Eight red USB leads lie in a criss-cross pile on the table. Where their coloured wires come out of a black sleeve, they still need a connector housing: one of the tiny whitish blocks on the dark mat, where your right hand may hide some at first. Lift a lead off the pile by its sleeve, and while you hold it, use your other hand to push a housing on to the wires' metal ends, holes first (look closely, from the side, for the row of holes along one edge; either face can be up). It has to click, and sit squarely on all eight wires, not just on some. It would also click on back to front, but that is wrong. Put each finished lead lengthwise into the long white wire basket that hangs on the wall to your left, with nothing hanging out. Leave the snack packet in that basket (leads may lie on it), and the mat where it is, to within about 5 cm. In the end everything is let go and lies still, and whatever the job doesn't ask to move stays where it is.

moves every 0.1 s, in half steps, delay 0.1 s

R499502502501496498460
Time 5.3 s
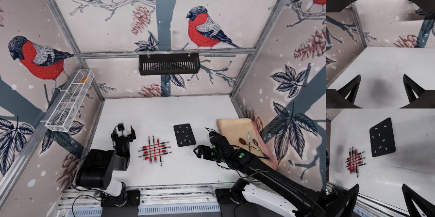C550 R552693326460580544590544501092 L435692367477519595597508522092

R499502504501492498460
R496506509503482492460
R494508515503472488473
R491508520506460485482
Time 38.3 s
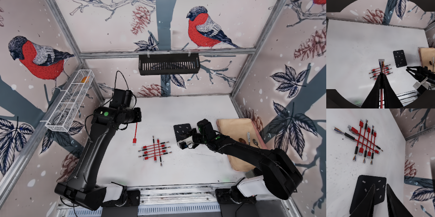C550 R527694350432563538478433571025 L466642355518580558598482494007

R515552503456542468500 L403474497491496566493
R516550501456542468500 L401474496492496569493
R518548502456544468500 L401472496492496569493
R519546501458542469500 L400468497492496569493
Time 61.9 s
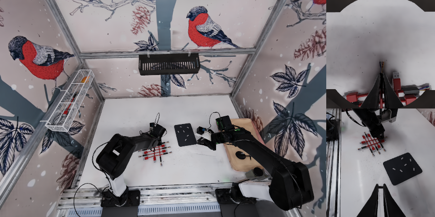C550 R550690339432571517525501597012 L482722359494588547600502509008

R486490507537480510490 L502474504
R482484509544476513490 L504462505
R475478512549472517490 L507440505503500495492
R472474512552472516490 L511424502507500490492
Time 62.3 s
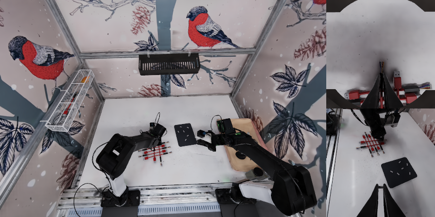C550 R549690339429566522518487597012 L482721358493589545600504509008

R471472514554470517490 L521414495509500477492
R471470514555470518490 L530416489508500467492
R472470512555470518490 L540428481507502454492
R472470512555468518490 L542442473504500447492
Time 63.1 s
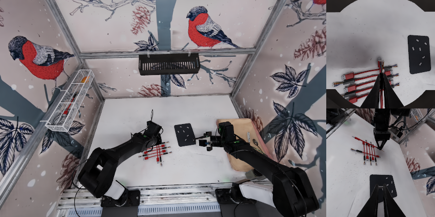C550 R543687342415543529500444583012 L489706352521586547596472508008

R476474510555470516490 L560440476510502432493
R477474509555470516490 L562436477511502430492
R478474507556470517490 L562434477511502430492
R478474507556470517490 L561430478511502430492
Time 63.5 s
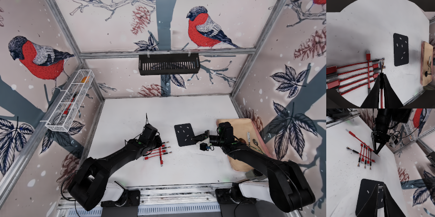C550 R540685343409531527495426567012 L494701347543576548584447508008

R479474505556470517490 L562426480512504429493
R479474505556470517490 L563424478512504429493
R481474504556472517490 L563420475515504428493
R482476502556472517490 L564416473515504428492
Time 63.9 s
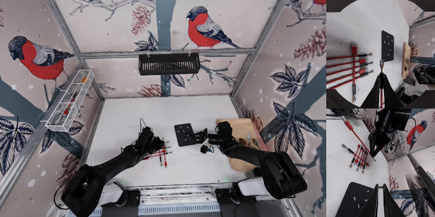C550 R537683344404519520493412547012 L500697343561561550566426510008

R483476500558472515490 L564410471516506426493
R481476499558472515490 L562406472516506426493
R477476499553474514490 L558402472517506425493
R472474502551476513490 L559400470517506425493
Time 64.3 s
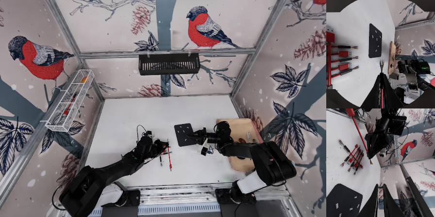C550 R535682345401508512495404526012 L507693338575542551544410509008

R461474505544482510490 L551406472517506429493
R454476503535486509490 L541410475517504436493
R457484502524490507490 L528412483517502446493
R464490507514496505490 L518418488518500456493
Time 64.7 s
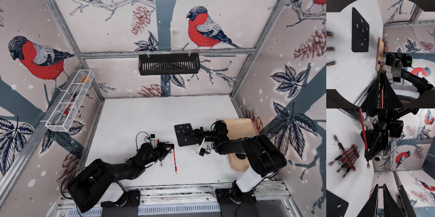C550 R529680344400502503498400508012 L514688334584521550520402507008

R470494511509500501490 L510430492515500467493
R474496514506502502490 L504444491512500475493
R475498515 L505456489511500481493
R477502516 L505464486510502482493
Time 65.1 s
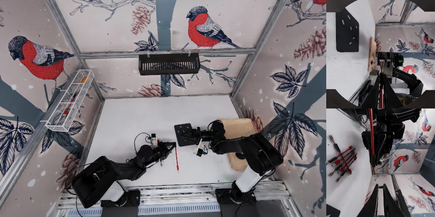C550 R525678343400501500499400504012 L516682334585509551509400504008

R477502516 L503472488507502486493
R476502518 L500474490506502487493
R480502518 L500472490508502488493
R486502517 L500472490508502488493
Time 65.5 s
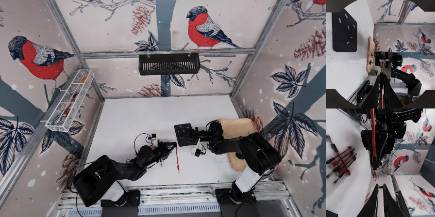C550 R523678343400501499499400503012 L516681334586507551506400503008

R492502519 L500474490508502488493
R493502517 L500476490507502490493
R493502517 L500480493506502492493
R493502514 L501486496
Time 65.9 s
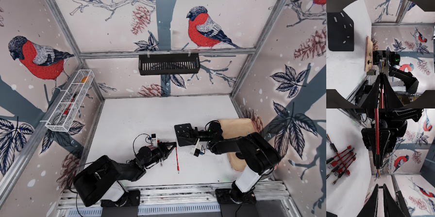C550 R522678343400501500499400503012 L516679333586503551503400501008

R494502513 L501492498
R495500507
R498500503
hold
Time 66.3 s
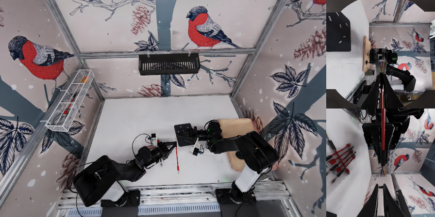C550 R521679345400501502499400503012 L516678333586500551500400499008

L500504500
L500504500
L500504500
L500504500
L500504500
L500504500
hold
L500504500
L500504500
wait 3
R500500500 L500504500500500507493
R500498500 L500504500498500513493
R501498503 L500500500500500522493
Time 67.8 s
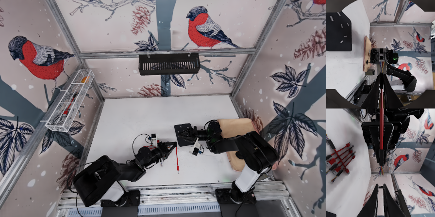C550 R521679345400501502500400503012 L516679332586503551503400501008

R499496504 L502490501504500527493
R499496504 L504486505504500527493
R499498504 L505494506504500527493
L503504507501498520493
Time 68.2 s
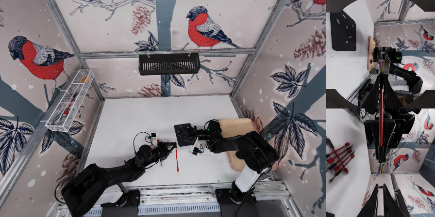C550 R521678346400500502500400502012 L516678332586511550513401501008

L501504506501498513493
L501494506503498507493
L503480507506500502493
L504472508508500498493
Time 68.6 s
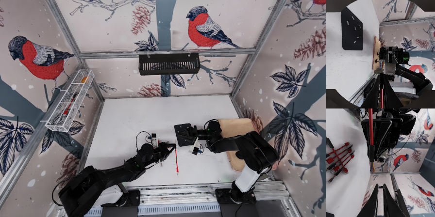C550 R521678346400500502500400502012 L516682331584520550521402504008

L504470508508500496493
L504478505507500497493
L501490503
L499496502
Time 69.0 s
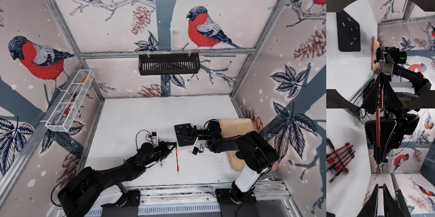C550 R521678346400501502499400503012 L516679332585518550521402501008

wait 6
R498502496
R493502493
R490504490
R486504485
R484506484
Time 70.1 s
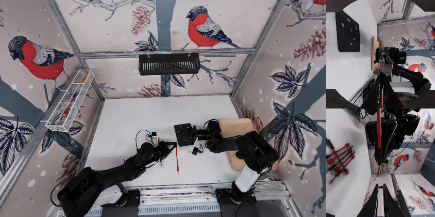C550 R520678345400501501499400503012 L516679332585518550521402500008

R489506488
R492506490499504502490
R495506489
R497508491
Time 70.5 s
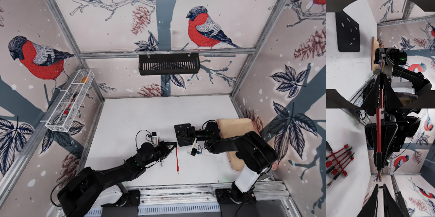C550 R518678344400500501500400502012 L516679332585518550521402500008

R498508492
R500506493
R500508493
R500508493
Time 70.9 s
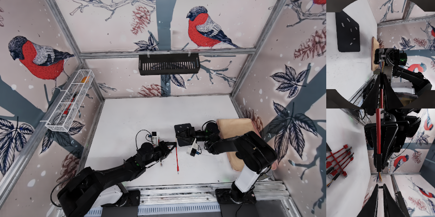C550 R518678344400500501500400502012 L516679332585518550521402500008

R500508493
R500506493
R499502497
hold
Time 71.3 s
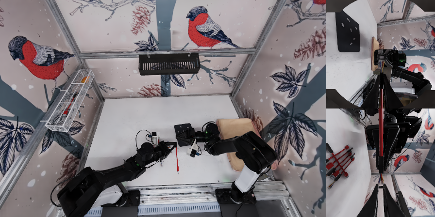C550 R518679343400500502500400503012 L516679332585518550521402500008

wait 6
L500500500498500499493
L500500500497498498493
R502500494500496500490
R501500488500494500490
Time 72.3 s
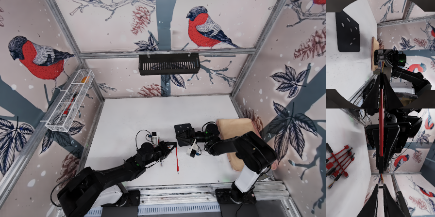C550 R518679343400500502500400503012 L516678332585518550520402500008

R501500484500490500490
R501500481500488500490
R500500483500488500490
R501500484500490500490
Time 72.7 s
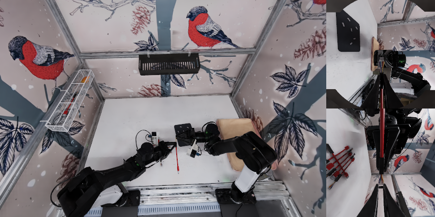C550 R518679342400500502500400503012 L516678332584518551520402501008

R501500484500490500490
R500500486500490500490
R500500486500490500490
R500500486500490500490
R502500487500492500490
R500500490500494500490
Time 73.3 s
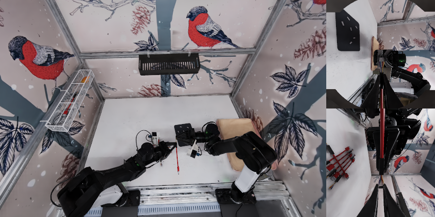C550 R518679342400500500500400503012 L517678332585518550520402502008

R502500494
hold
hold
hold
R500502483500490500490 L490496515503492499493
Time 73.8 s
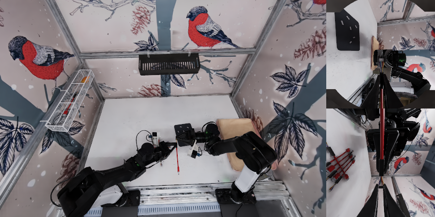C550 R518679341400500498500400503012 L517678331585518550520402501008

R497502469498486499490 L481492528506486499493
R496504456498480499490 L475488541506478499493
R495506443498472499490 L467484552508472498493
R494508428497466498490 L459480564508464498493
R493510415497460498490 L451476576511458498493
R494510416497460498490 L452476574511458498493
R493510418497460498490 L452476574511458498493
R493510418497460498490 L452476574511458498493
R493510418497460498490 L452476574511458498493
R495508436498468499490 L462480559508468498493
R498506450498476499490 L471484546507474497493
R498504460498482499490 L477488537506480499493
R497504462498482499490 L477488537506480499493
R497504469498484499490 L481490531506484499493
R500504476498488499490 L484492523504486498493
R498502482498492499490 L486494520503490499493
R499502487500494500490 L490496515503492499493
R500502493500496500490 L493498510503494499493
R501500498500500500490 L497500505503498499493
R501500503 L499500502500500500493
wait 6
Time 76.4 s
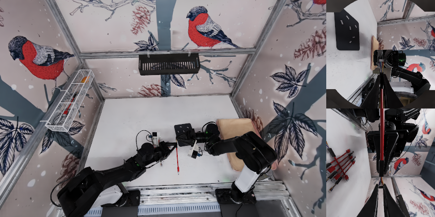C550 R518679340400500497500400503012 L517678331585518549520402501008

hold
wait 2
R499500502500502500515
R499500502500502500515
R501500503500502500512
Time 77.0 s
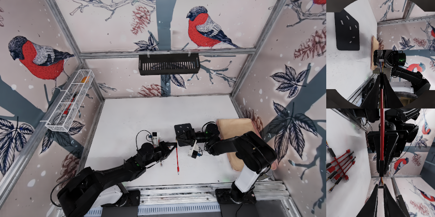C550 R518679340400500495500400503019 L516678332585518550520402502008

R500500507 L505500493
R499500509500506500500 L507500490
R499500509500506500500 L508500491
R500500507 L507500490
R500500507 L505500493
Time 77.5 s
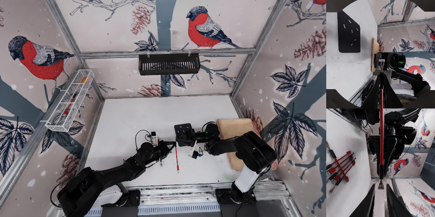C550 R518679339400500494500400503025 L516678333584518552520402502008

R513500506 L503500495
R524500504 L503500495
R549500502 L498498499501502503493
R567498497 L492494504501500506493
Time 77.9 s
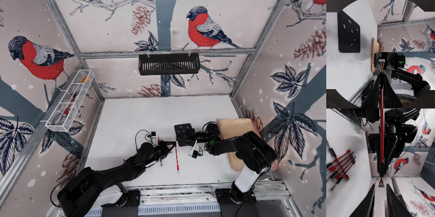C550 R519680341400500497500400504025 L516678333584518552520402502007

R566492492 L475486515502498516493
R553484483506494502500 L463478523502496526493
R530484481504494501500 L444474537500494536493
R515490481501496498500 L434484537497494544493
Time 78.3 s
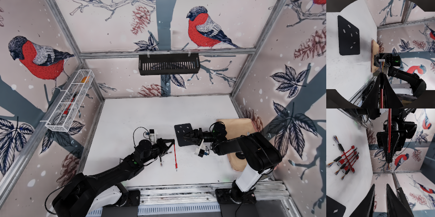C550 R529680343400501501500400506025 L512673336582519554524403499007

R508498488492504494500 L429502534491494552493
R506508495484514492500 L428514528488494557493
R509514501477524487500 L427516525487496559493
R506520509471530485500 L424512526488496557493
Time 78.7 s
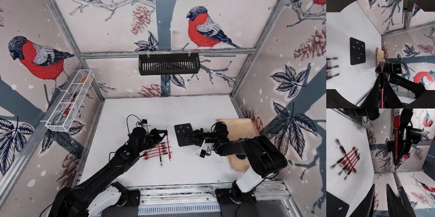C550 R530680342400503504497401511025 L502664344573532560541409498007

R505526513466534482500 L422510526488496557493
R506530516465536481500 L423514525486494556493
R509534516460538480500 L422514526486494556493
R509536516459540479500 L419510527486492556493
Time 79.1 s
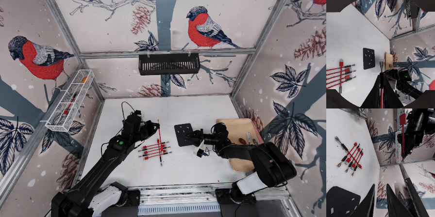C550 R531683344403512519493404526025 L492658351562547563561421500007

R510536514457540481500 L415506529487490554493
R511536515457540481500 L414504531489490555493
R513536516457540481500 L412502530489490555493
R513532516459540482500 L411500531489490555493
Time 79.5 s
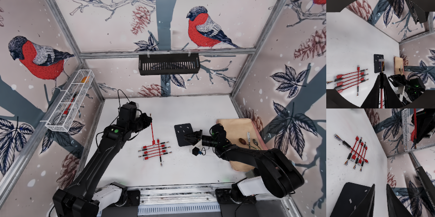C550 R531688346409527532490412545025 L481653358547559565577436503007

R511524520462540481500 L409498530489488555493
R510514524464542482500 L409498530489488555493
R512510525465542484500 L408496529489488555493
R513512523465542484500 L408496529487488554493
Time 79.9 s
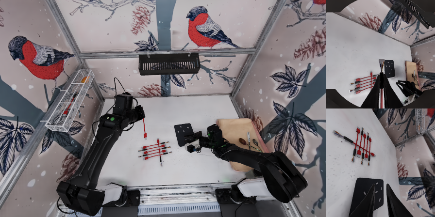C550 R532693348420544541491424564025 L470648365529567568589455507007

R515514520464542482500 L407494531487486554493
R514514519464542482500 L408492529487486554493
R512516518464542482500 L406492528487486554493
R513524516462542484500 L403490528487486554493
